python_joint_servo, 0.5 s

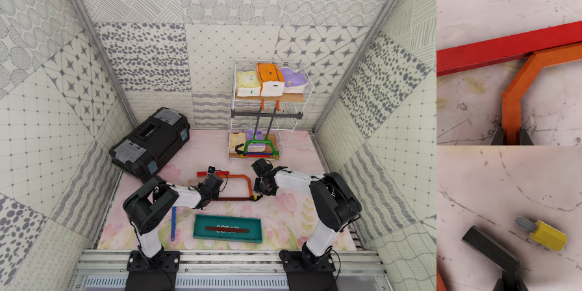R joints 29 102 56 -33 10 42, 305 -171 18, 24 -6 -97, -26 -97 -1, 13. L joints -43 102 42 6 -22 -25, 321 91 17, 64 -10 -76, -17 -99 -1, 15. Camera -119 62 894, 63 -1 -78, 0 -100 1
right.servo_j([0.498, 1.778, 0.976, -0.571, 0.177, 0.727])
right.gripper.move(0.013)
left.servo_j([-0.748, 1.780, 0.729, 0.109, -0.391, -0.432])
left.gripper.move(0.015)

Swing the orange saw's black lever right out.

right.servo_j([0.552, 1.752, 0.945, -0.683, 0.239, 1.257])
right.gripper.move(0.000)
left.servo_j([-0.732, 1.771, 0.720, 0.113, -0.366, -0.395])
left.gripper.move(0.000)
